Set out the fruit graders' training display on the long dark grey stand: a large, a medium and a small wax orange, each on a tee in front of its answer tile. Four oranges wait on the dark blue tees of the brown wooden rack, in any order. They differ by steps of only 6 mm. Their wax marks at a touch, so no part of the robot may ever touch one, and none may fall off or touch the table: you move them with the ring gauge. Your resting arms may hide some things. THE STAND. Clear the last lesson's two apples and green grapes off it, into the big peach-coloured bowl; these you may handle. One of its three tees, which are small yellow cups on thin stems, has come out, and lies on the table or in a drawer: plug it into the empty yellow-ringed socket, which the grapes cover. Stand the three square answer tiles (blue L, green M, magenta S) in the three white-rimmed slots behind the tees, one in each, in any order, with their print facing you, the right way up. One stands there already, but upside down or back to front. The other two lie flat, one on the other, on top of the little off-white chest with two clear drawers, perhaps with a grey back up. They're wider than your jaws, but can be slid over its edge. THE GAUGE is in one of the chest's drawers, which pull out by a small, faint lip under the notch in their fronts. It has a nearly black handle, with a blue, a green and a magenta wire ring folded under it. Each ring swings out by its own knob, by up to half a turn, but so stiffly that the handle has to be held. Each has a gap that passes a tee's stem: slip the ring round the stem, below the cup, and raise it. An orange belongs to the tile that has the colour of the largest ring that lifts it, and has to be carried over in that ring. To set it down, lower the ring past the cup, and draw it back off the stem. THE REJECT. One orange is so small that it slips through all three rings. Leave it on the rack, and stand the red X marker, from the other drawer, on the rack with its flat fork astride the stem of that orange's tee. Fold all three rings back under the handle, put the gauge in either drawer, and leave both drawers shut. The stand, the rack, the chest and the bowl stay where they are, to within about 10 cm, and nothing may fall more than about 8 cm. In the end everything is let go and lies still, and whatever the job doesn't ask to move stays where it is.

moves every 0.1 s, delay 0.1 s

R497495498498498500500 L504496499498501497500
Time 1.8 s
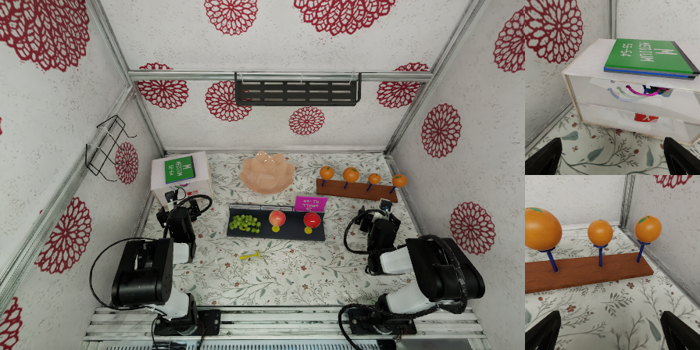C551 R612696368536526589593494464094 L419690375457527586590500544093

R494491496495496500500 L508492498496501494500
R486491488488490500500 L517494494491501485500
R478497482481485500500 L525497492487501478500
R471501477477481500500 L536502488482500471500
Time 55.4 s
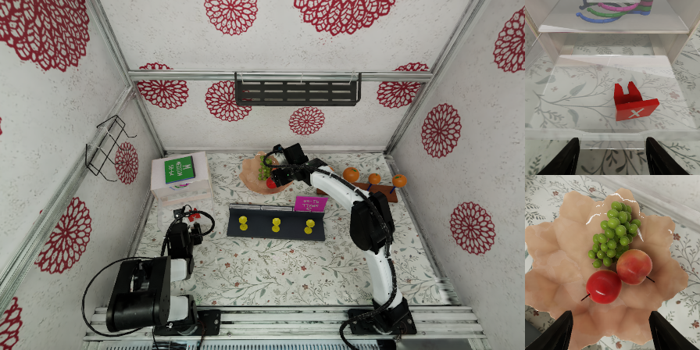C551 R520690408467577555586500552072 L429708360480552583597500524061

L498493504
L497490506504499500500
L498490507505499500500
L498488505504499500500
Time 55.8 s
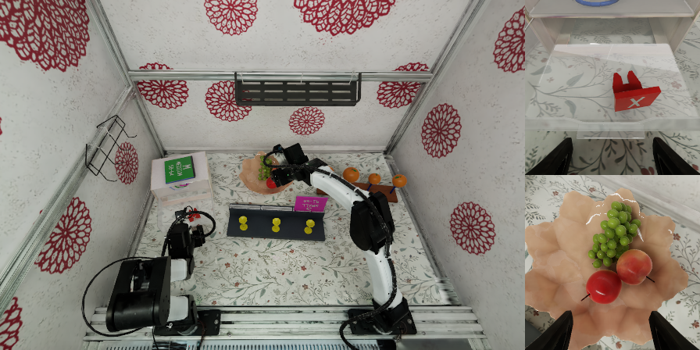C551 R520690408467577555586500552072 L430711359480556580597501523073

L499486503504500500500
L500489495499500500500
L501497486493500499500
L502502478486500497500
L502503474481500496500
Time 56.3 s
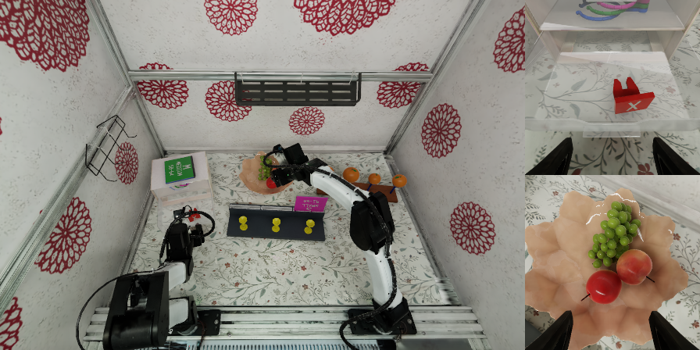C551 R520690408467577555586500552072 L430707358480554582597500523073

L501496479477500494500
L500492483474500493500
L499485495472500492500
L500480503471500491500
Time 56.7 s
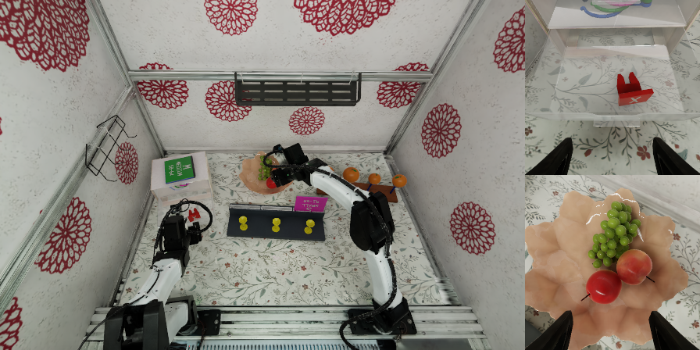C551 R520690408467577555586500552072 L429701355481564574597502524073

L500481510474500491494
L500483512478499492494
L501491507483499493489
L501494505488499494489
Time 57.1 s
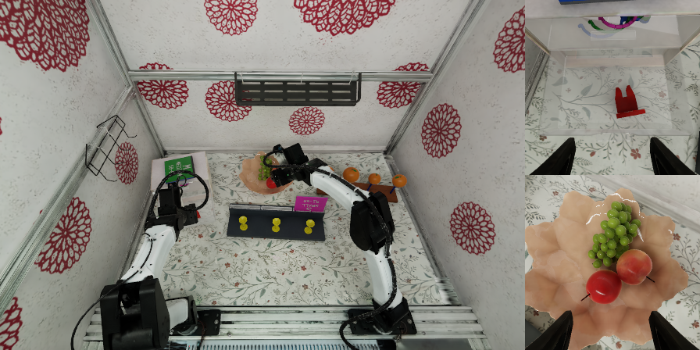C551 R520690408467577555586500552072 L428689363484579559597502523067

L501500499492499495489
L501502497494499496489
L501503496496499497489
L500502498497499497489
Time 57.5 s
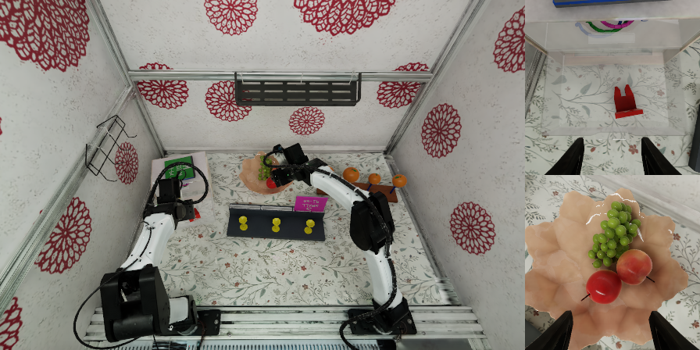C551 R520690408467577555586500552072 L428688364486584553597502523050

L500500500499499497492
L500500500499499497500
hold
hold
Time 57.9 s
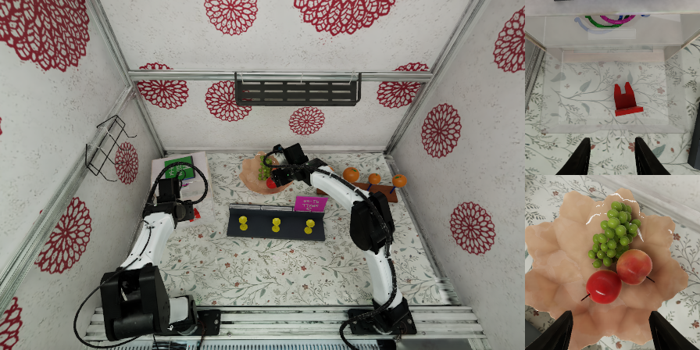C551 R520690408467577555586500552072 L428688364486584552597502523040

hold
hold
hold
L501500501498504502500
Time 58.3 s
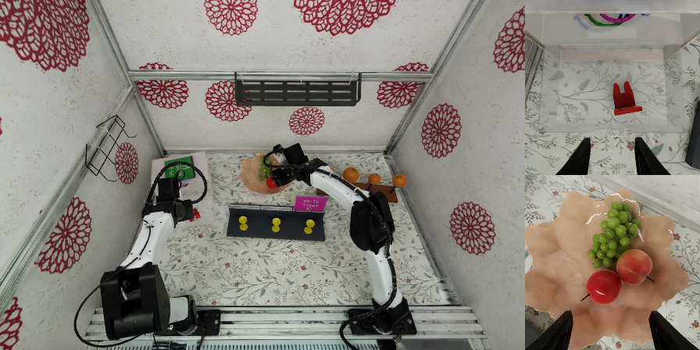C551 R520690408467577555586500552072 L428689364488585551597500523040

L503501501495508504500
L505504500489520508500
L508508497483530512500
L511509499479540514500
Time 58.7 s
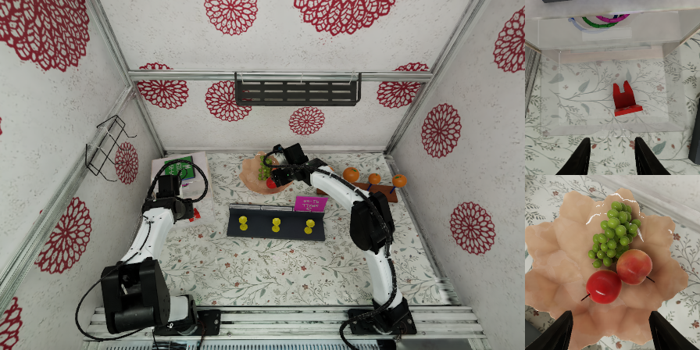C551 R520690408467577555586500552072 L428688365488586549598503519040

L513510500476546515500
L514509501476550513500
L516510499475553512500
L516511496475554509495
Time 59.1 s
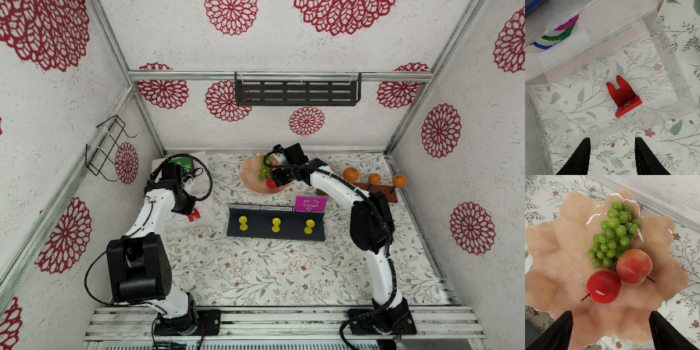C551 R520690408467577555586500552072 L430690369493594533595516475040

L517512494475555507495
L517512495477553505490
L517512495478551503493
L515513497483543501489
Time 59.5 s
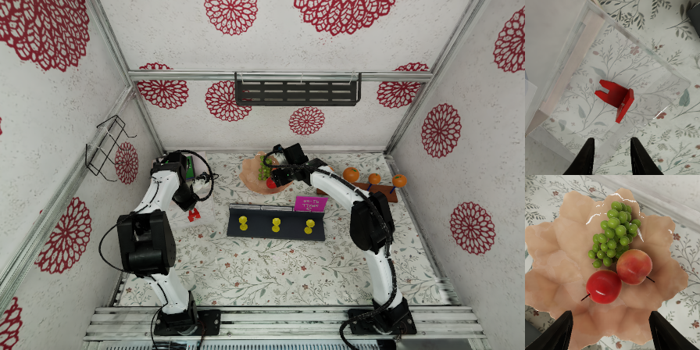C551 R520690408467577555586500552072 L432692372496598517575514435033

L513515498486535500493
L511517495490524499500
L510518495492516499500
L510517492494510498500
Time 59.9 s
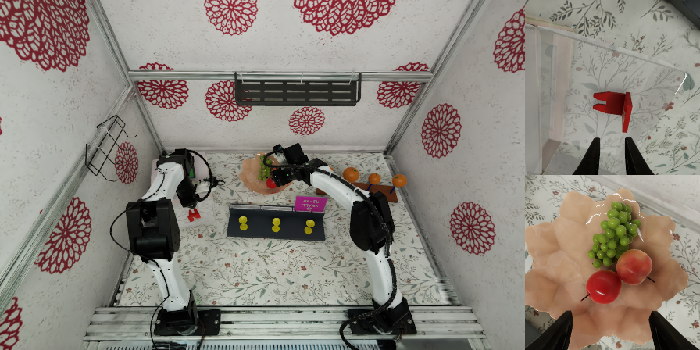C551 R520690408467577555586500552072 L434696375498600506547506412023

L509517491494507498500
L509514491495506498500
L509513490495505498500
L509512490495504498500
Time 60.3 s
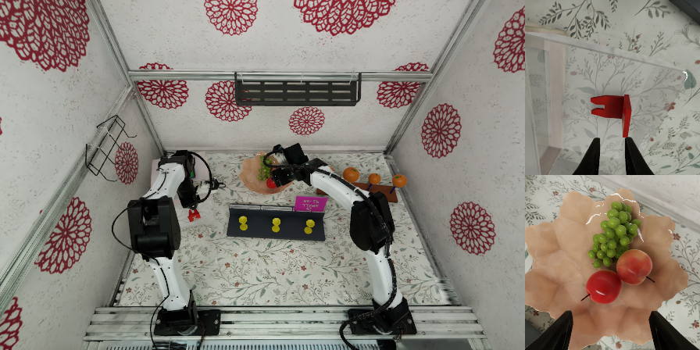C551 R520690408467577555586500552072 L434698375499600505544505410023

L509510491495504499500
L508510491496504499500
L508510491496503499500
L507509492496503499500
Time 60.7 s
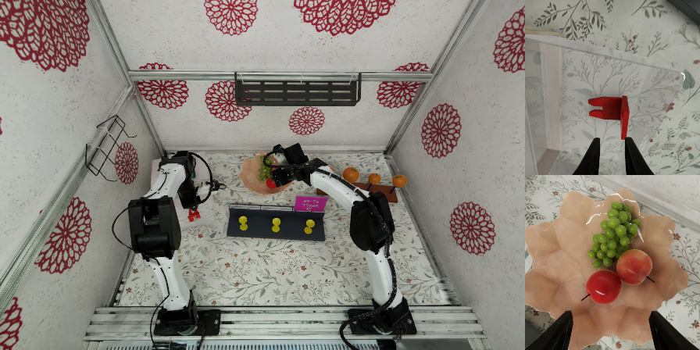C551 R520690408467577555586500552072 L435699374499600503542503409023

L504505496498502499500
L502502498
L501501498
hold
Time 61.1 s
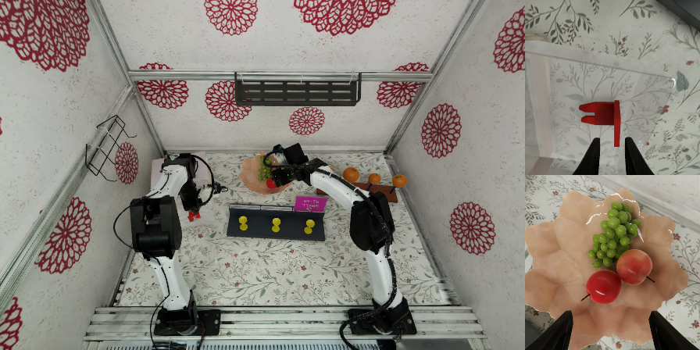C551 R520690408467577555586500552072 L437701373500600501540501409023

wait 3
L499502501
L499505501
L498512501
L497516501
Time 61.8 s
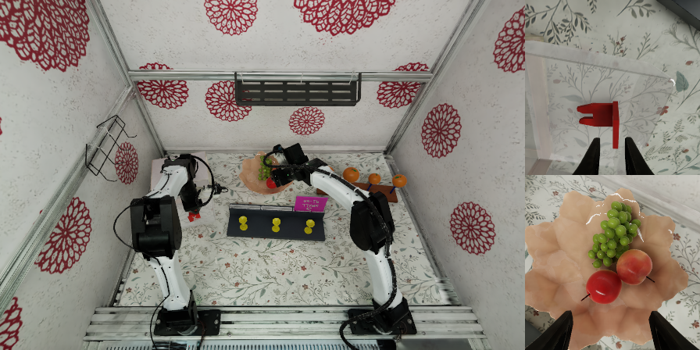C551 R520690408467577555586500552072 L437702372500600500540500408023

L497516502
L497515504
L498513504
L498512503
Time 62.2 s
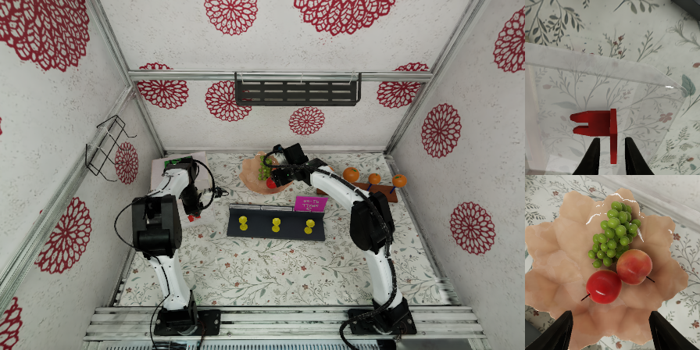C551 R520690408467577555586500552072 L437706372500600500540500408023

L498511502
L498509502
L498508502
L498508502
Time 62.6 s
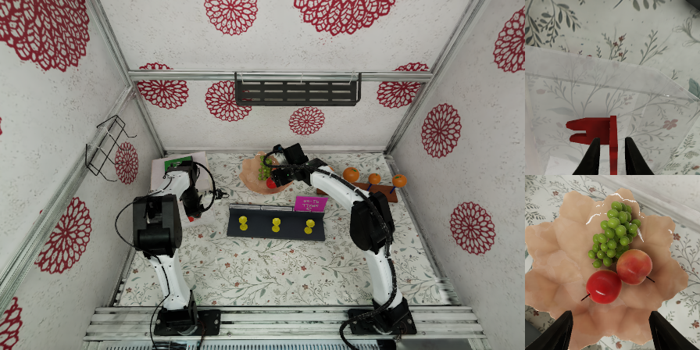C551 R520690408467577555586500552072 L437709372500600500540500408023

L498507502
L498505501
L498503501
L498502501
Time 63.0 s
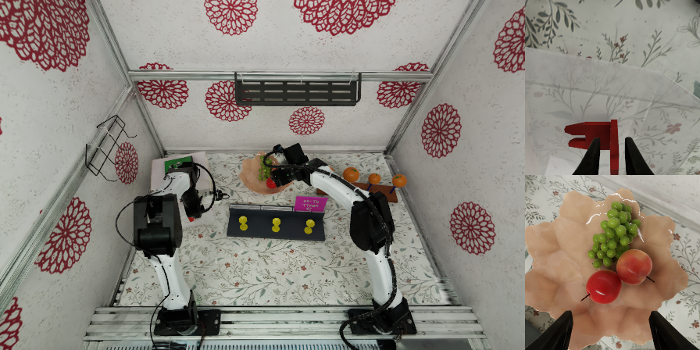C551 R520690408467577555586500552072 L437711372500600501540501408023

L498502501
L498502501
L498502500
L498501500
L498500500499500500495
L498500500499500500495
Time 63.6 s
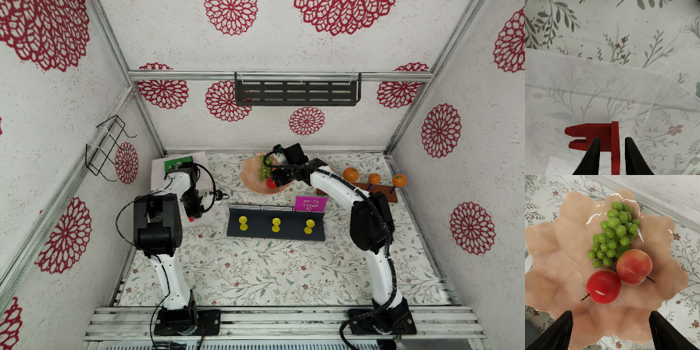C551 R520690408467577555586500552072 L437711372500600501539501408022

L498500500499500500490
L498498501500499500491
L499497501500499500492
L499497501500499500495
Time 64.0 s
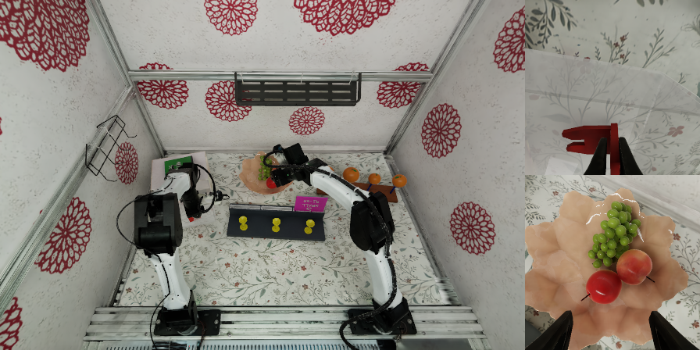C551 R520690408467577555586500552072 L437712372500600500539500408010

L499497501501500500495
L500497501501500500495
L500498500500500500495
L500498501500500500505
L500498501
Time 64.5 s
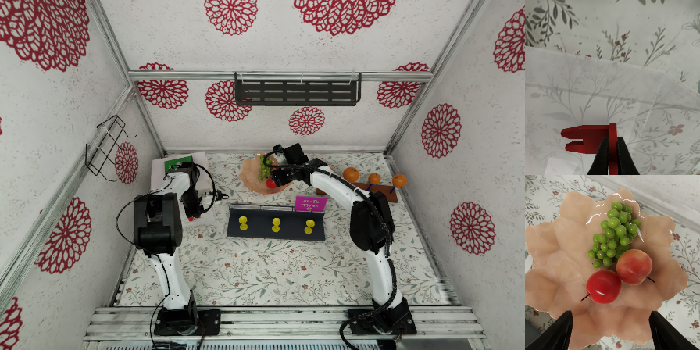C551 R520690408467577555586500552072 L436712372500600500540500408007

hold
hold
hold
R504498500 L501496499500500500490
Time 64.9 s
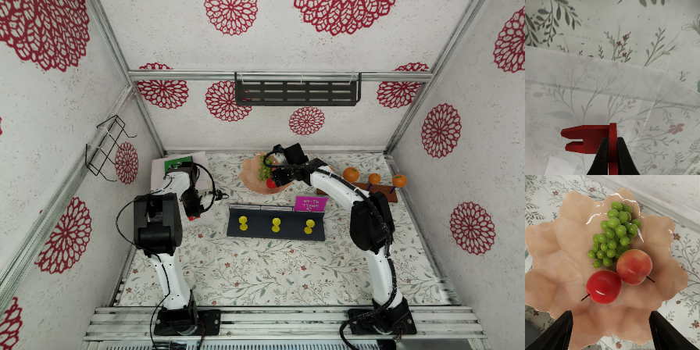C551 R520690408467577555586500552072 L436711372500600500540500408007

R508496500 L500491498
R513493499500501500500 L501479495498500500494
R516490497 L501468492497500500494
R521482495500502500500 L504455491
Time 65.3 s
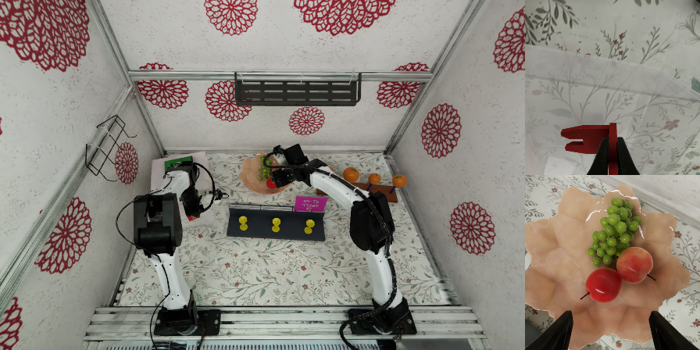C551 R520692407468578554586500552072 L436709372500600498540498408007

R527472494 L508449487
R534462492502503502500 L517445481499499500494
R538460489502503501500 L525443477500498501494
R540461486501503501500 L539448468500498501494
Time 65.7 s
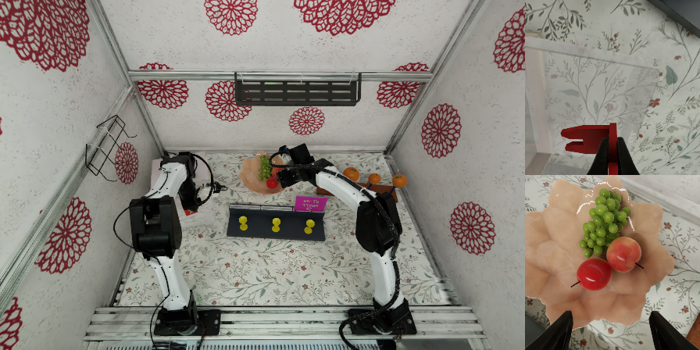C551 R527688406470578554587500549072 L437696370500600497540498408007

R541465484500503501500 L548454461500498502494
R542469480499503500500 L555464455501497503494
R542471478499503500500 L557473452501496504494
R540473477500503500500 L559487451500495504494
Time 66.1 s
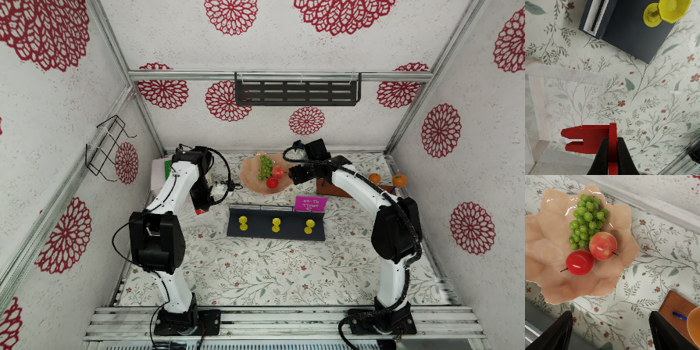C551 R537680403472578556589500545072 L451683363499600500538500408007

R538473477500503501500 L559496453500495505494
R534476479500503501500 L559505457501496505494
R531478480 L560509461502498505494
R525483482500502501500 L562512468503500504494
